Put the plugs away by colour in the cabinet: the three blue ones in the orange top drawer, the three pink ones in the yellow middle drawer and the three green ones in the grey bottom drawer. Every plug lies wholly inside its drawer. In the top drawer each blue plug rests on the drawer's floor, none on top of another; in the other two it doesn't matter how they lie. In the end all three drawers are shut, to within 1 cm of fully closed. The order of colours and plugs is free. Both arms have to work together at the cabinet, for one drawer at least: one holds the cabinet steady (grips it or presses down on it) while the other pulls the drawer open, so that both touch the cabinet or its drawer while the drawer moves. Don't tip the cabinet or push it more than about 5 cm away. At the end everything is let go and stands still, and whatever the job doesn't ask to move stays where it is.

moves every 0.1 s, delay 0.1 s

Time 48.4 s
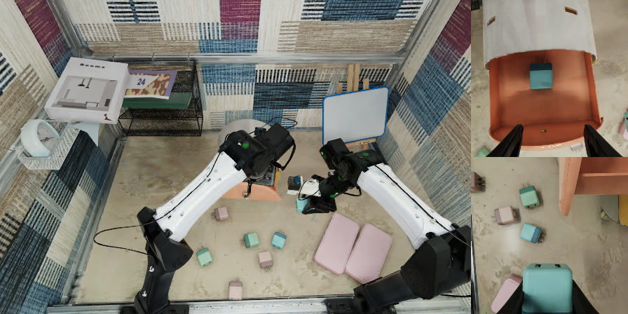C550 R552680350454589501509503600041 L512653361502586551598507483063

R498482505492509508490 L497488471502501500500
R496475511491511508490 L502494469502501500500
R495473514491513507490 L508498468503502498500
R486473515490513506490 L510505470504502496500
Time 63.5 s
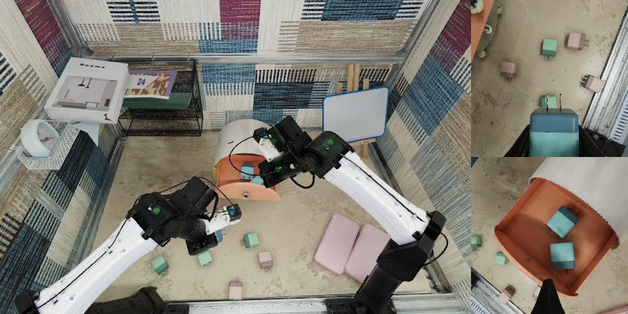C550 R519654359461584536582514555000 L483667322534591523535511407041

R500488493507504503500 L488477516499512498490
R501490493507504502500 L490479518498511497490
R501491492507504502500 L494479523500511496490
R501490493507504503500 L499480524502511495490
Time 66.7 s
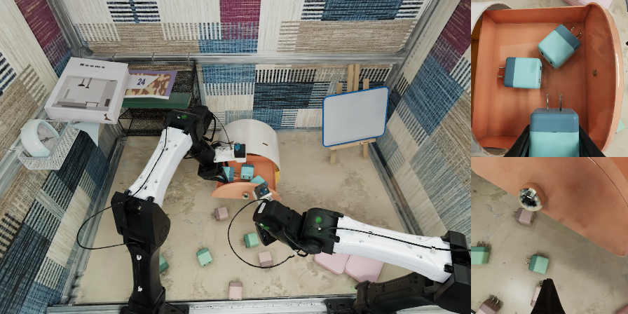C550 R520678338472576559589498545000 L493665370554584501494504400041

R499492502504502503500 L508498495498502496490
R499491502504502503500 L507497494497502496490
R499492502503502503500 L507496494497502496490
R500492502503502502500 L507496494497502496490
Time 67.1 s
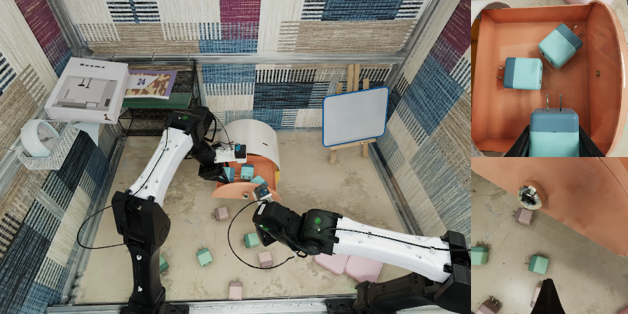C550 R520678338472575559589498545000 L494666370554584500494504400041

R500493502503501502500 L506496495498502496490
R500494501 L504497496498502497490
R500496501 L502498497
hold
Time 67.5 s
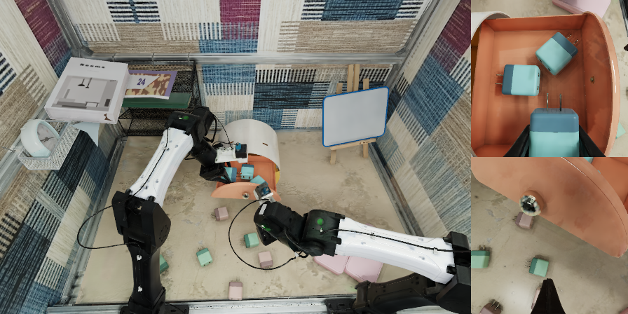C550 R520676339471573562590499544000 L496665369557582499493504400041

hold
L499502501
L499503501
L499502501
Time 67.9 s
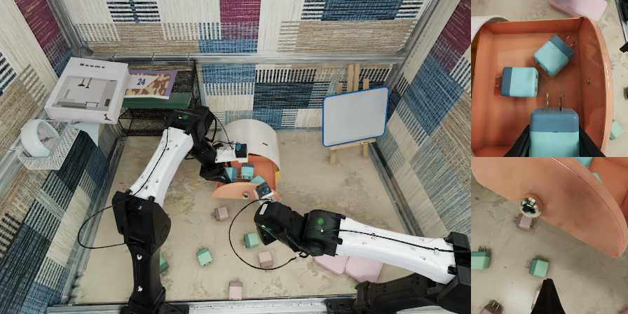C550 R520676339471573562590499544000 L496665369558582498492503400041

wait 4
L501504504502500500490
L501508508503500499490
L501513509
L501515508
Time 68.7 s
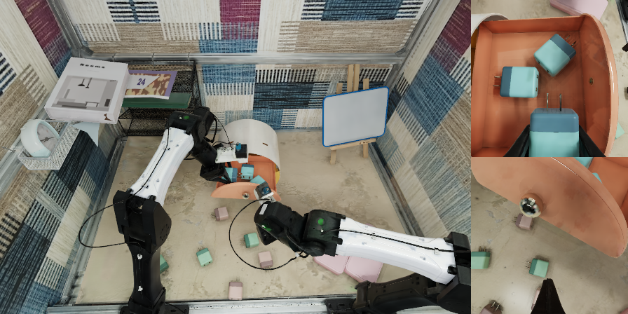C550 R520676339471573562590499544000 L496666369558582497492503400041

L502512507
L501507506
L501506504
L501508502501500500490
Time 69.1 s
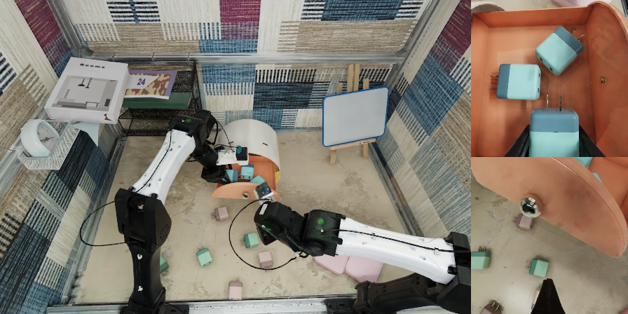C550 R520676339471573562590499544000 L496670370558582497492503400041

L500509500
L500508500
L500505501
hold
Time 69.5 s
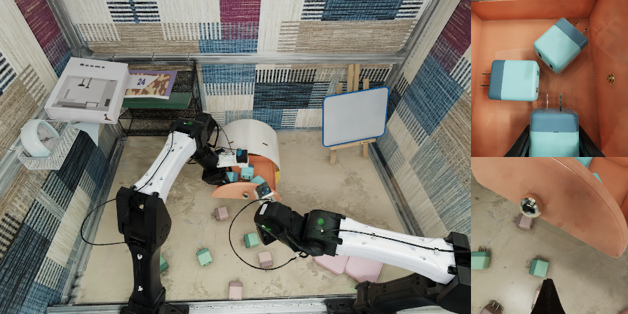C550 R520676339471573562590499544000 L496673370557582496491501400041

L500497502
L500497501
L500497500
L500496500
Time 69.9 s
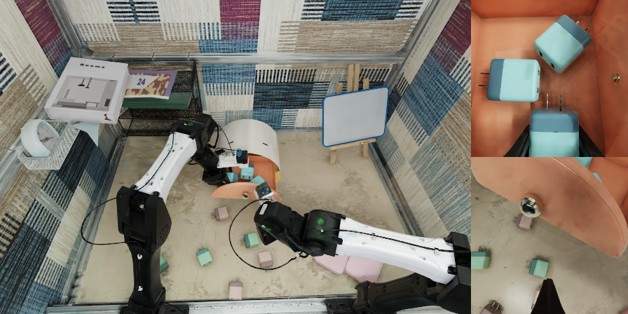C550 R520676339471573562590499544000 L497674371558582497491502400041

L499496500
L499497499
L499497499
L499497499
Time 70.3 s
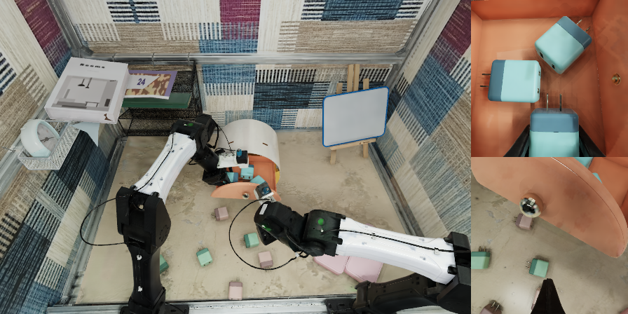C550 R520676339471573562590499544000 L497674371558581497491503400041

L499498501
hold
hold
hold
L499500501500499501514
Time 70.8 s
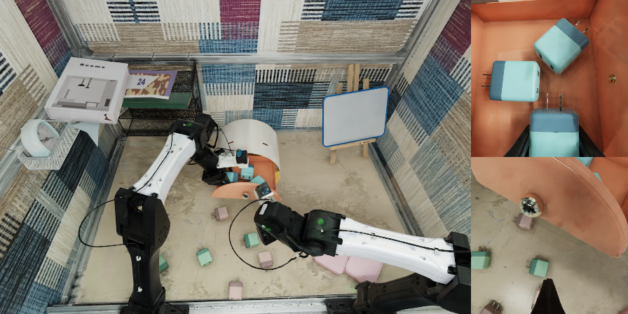C550 R520676339470573562590499544000 L497673370558581498491503400041

L500500500499499501513
L500500500500500500509
hold
hold
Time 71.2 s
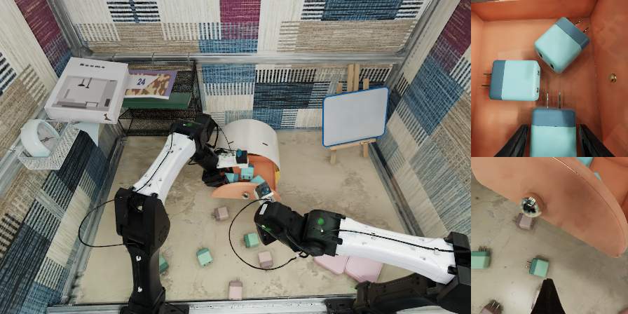C550 R520676339470573562590499544000 L496673370558582498492504400053

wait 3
L498494498499500501500
L497488495498500501500
L495483494497500501500
L493484492494500502500
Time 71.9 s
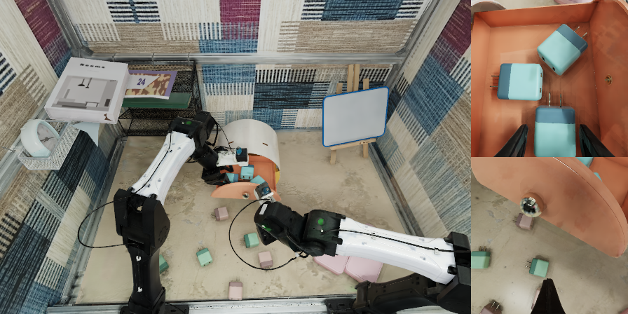C550 R520676339470573562590499544000 L496670371558581500492506401053

L494487496495500502500
L494491502496499501500
L490499505497497501500
L487502507498494501500
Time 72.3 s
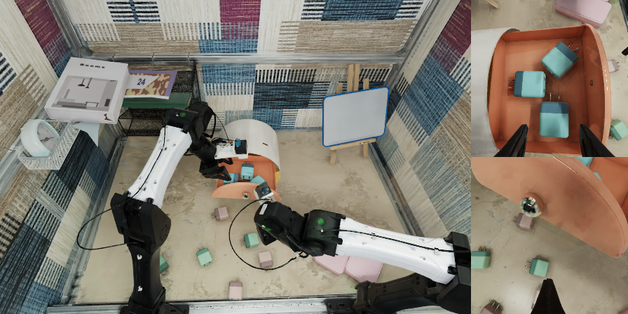C550 R520676339470573562590499544000 L495660371559581503493509401053

L485506508499493500500
L485506508501492500500
L480508504501490501500
L475508502502488501500
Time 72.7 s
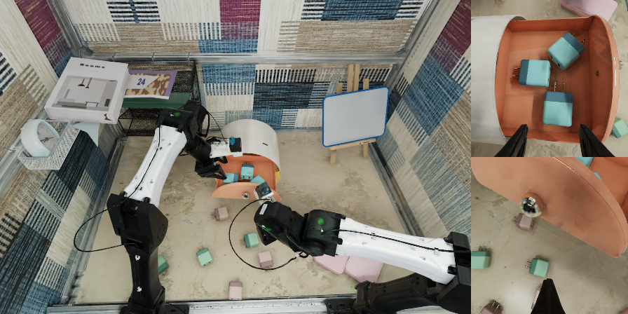C550 R520676339470573562590499544000 L491662372558581506499508400053

R498497504 L470507507502488502520
R496493508499501499500 L468506513502488504520
R493490513 L475507515500491504511
R490485517 L480510511496494505500
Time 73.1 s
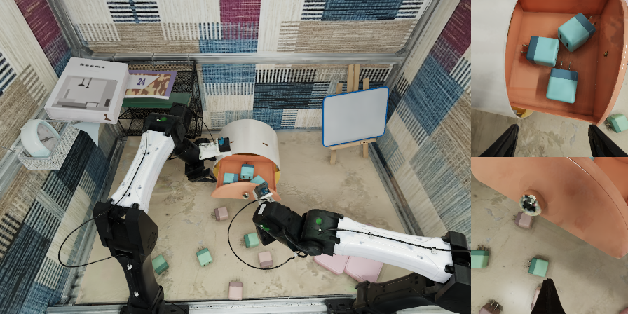C550 R520677339472574561590498544000 L483662373556582514509511401072

R490483521500498503500 L483510512495495505500
R490485524500496504500 L481511516494494506500
R493488531501496504500 L481521516493492506500
R493488537502496504500 L482528513493491506500
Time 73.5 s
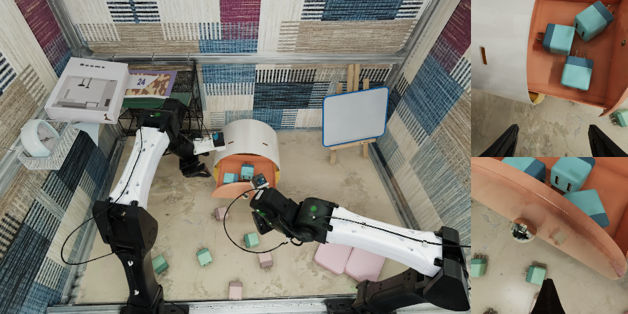C550 R519675346473575560590498544000 L478661377552584518514512402072

R493488542503496504500 L483531509494490506500
R493486545503497505500 L484531508496489505500
R494486546503497505500 L484534507497487505500
R496486547504498504500 L484532506499486504500
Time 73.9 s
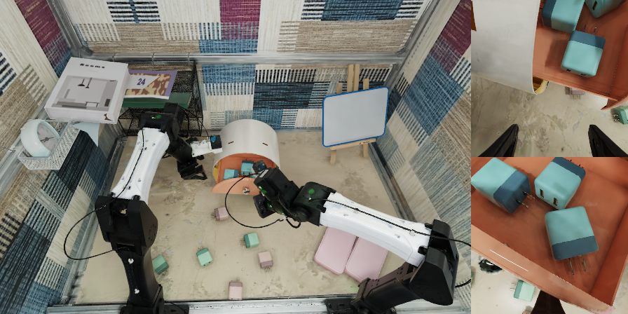C550 R521677360473576559590499544000 L473671378545588516523506403072

R494486533504498504500 L488521507501489503500
R494485528504498504500 L489520506501490503500
R494485526504499504500 L490521504500491502500
R494485527504499504500 L489525499498491502500
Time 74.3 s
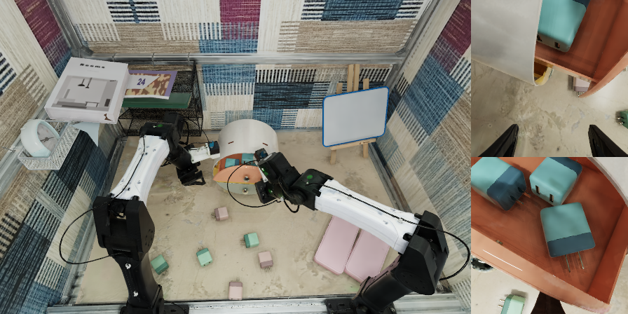C550 R522677368473576559590498544000 L471676378542589518530505405072

R496486526504500504500 L490523499498492502500
R496486523504500504500 L490519501499493502500
R495485519504500504500 L491515501500494502500
R494485517504500504500 L492512501500495501500
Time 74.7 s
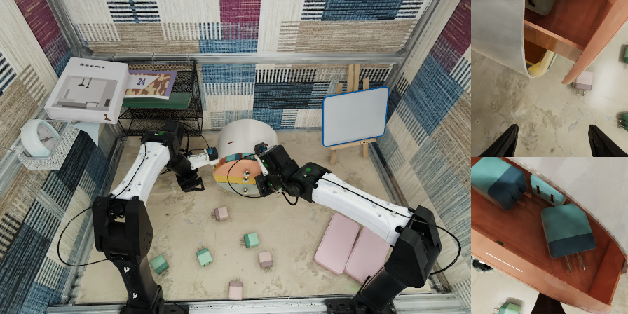C550 R522677374473577558590499543000 L469683376539590518536503407072

R494485516504500504500 L492511500499495501500
R494485516504500504500 L493511500499496501500
R495485516504500504500 L492512498499496502500
R495485515504500504500 L492512498499496502500
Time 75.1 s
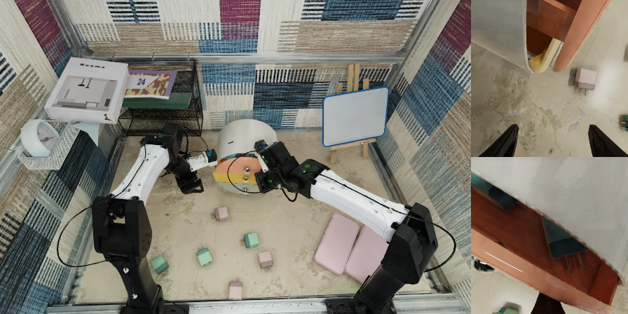C550 R522677377473577558590499543000 L468685376538591518538503408072

R495485513504500504500 L493509498499496501500
R494486511504500503500 L494506500500497501500
R494486510504500503500 L495504500
R494486509504501503500 L496504500
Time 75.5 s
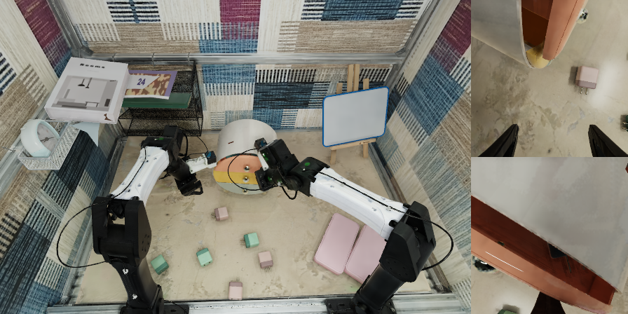C550 R522677378473576558590499543000 L467687376537591519540503408072

R495486508504501503500 L496504499
R495486508504501503500 L496504499
R496488507504501503500 L496504499
R498492505503501502500 L497502500
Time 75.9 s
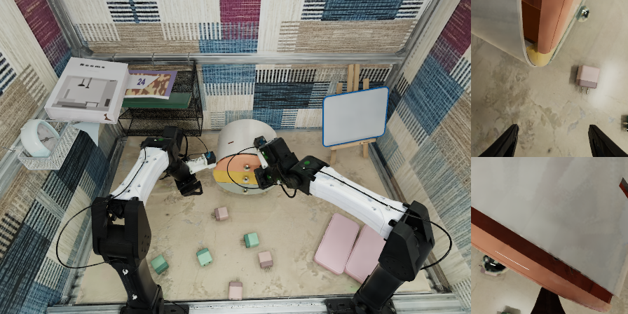C550 R521675379472575560590499543000 L466688376536591519541503409072

R499496503
R500498502
R500498502
hold
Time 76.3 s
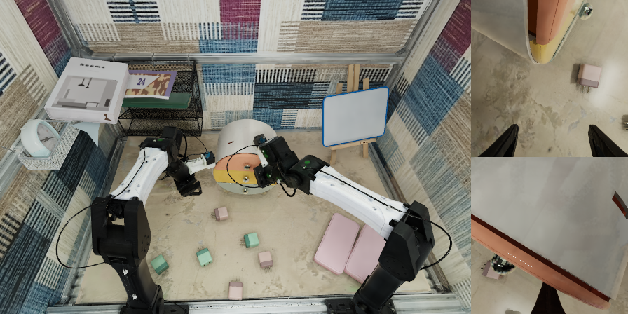C550 R520674380471574561590500543000 L466688376536591519541503409072

hold
hold
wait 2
R501501492 L499503496500504499500
R501501485500502500500 L497506493500507499500
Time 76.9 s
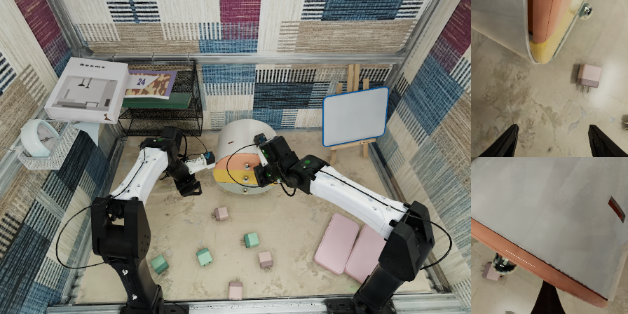C550 R520673380471573562590500543000 L466688376536591519541503409072

R503500482502504500500 L495509490501510498500
R505500480503505500500 L496510489502512496500
R508498482507508503500 L503512485503512496500
R510495488511511505500 L509513483504512496500
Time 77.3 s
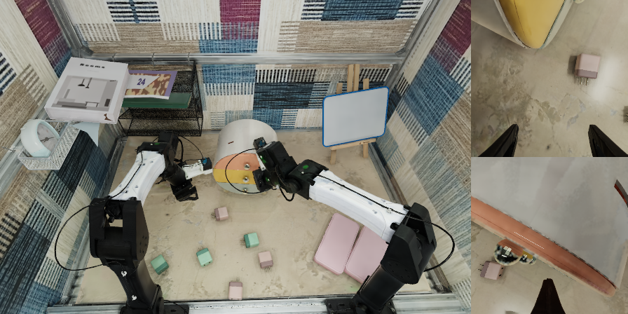C550 R521675378474572564592497540000 L463692372537592516537502407072

R513498490514516507540 L518512483504511497500
R515499492517519508540 L524511485504509497500
R517503489518521508536 L533510488503507498500
R520504488519523508511 L538511489502505499500
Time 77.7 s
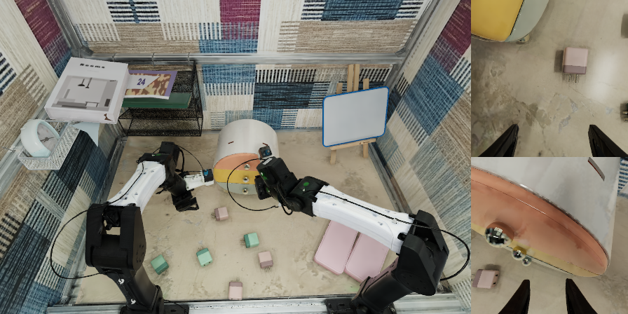C550 R524677374482563575596496527042 L466697366538591514529502404072

R520505487519523508506 L538512492501503500500
R519505487518521508500 L533513494501502500500
R516501490514516507500 L523510498
R515501490511513506500 L516511501
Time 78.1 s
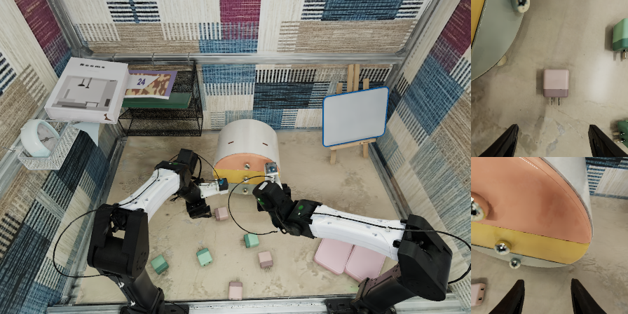C550 R528682370494550586600496509050 L477701362539591512524503403072

R513501491509511504500 L511511503
R512506488507509502500 L509513502
R510509488505506501500 L508512501500501500500
R510510490503505500500 L508513500
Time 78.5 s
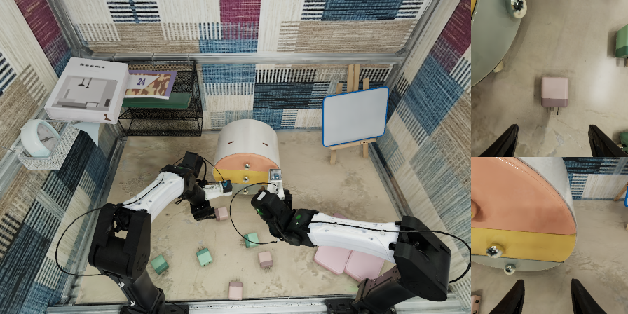C550 R530683369501542591600500499050 L479703362539591514525504403072

R509510491502504499500 L508513500498502501500
R508510491501503499500 L507516499497501501500
R507512490501503498500 L507517498497501501500
R507515490500503497500 L507519498497501501500
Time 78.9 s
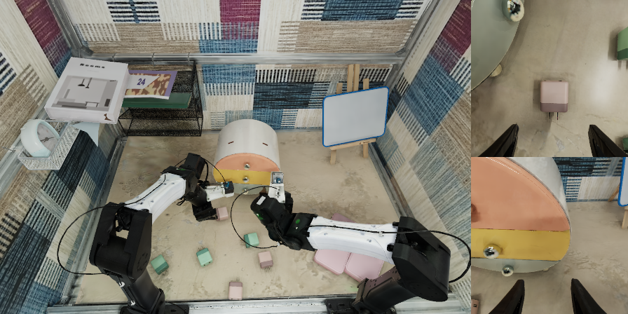C550 R531683368504538592600501495050 L481704362540591515524505403072

R507514491500502497500 L505516498497501501500
R507513493499501497500 L505514499497501501500
R507511493499501497500 L504511499497501501500
R506510494498500497500 L504511499497501501500
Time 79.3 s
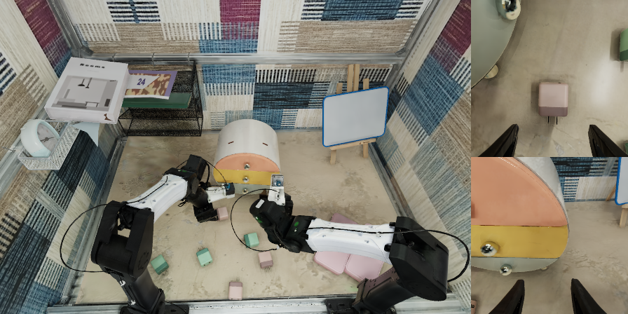C550 R531684367505537593600502494050 L481706362540591514524505403072

R506510494498500497500 L503511498497501501500
R505510494498500497500 L503510498497501501500
R505509494 L503508499
R503505496 L502504499
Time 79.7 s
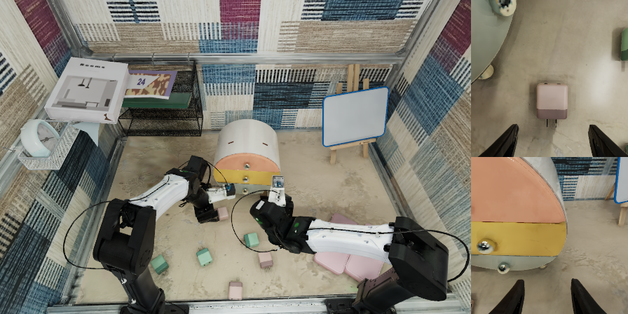C550 R532685366506538592600501493050 L482708361539591512524503403072

R503503497
R502501499
R502501499
hold
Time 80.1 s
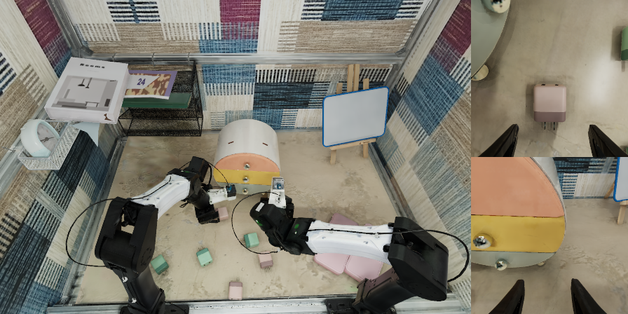C550 R533686366506538592600499493050 L482709361539591511524502403072

hold
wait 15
L503505504501500500500
L506510508502500499500
L509517508
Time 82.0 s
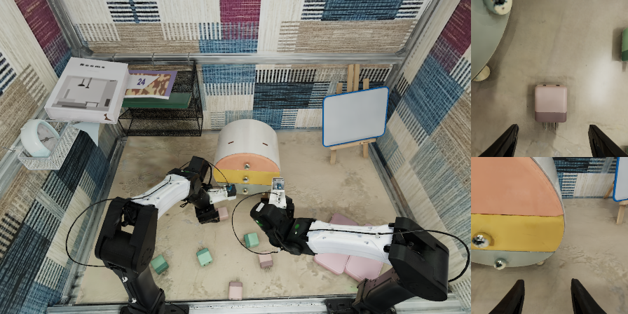C550 R533686366507538592600499493050 L483709362539591512523503403072

L508520506
L507520503
L504518500
L502518497
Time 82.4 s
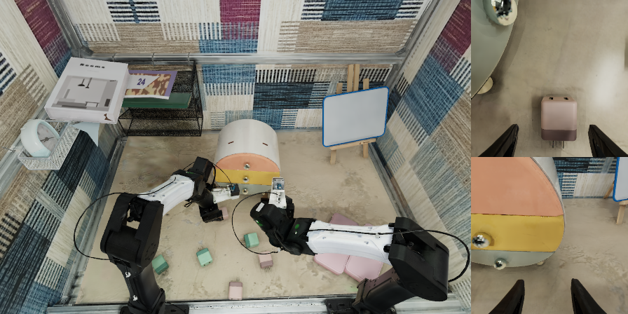C550 R533686366507538592600499493050 L486712365540590514523505403072

L501519494497499501500
L501519493496500502500
L501519493496500502500
L500519493496500502500
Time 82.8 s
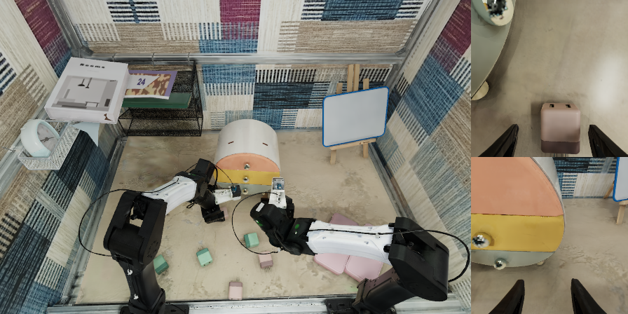C550 R533686366507538592600499493050 L487715365540591514523505403072

L499515494
L498513494
L498511493
L498511493
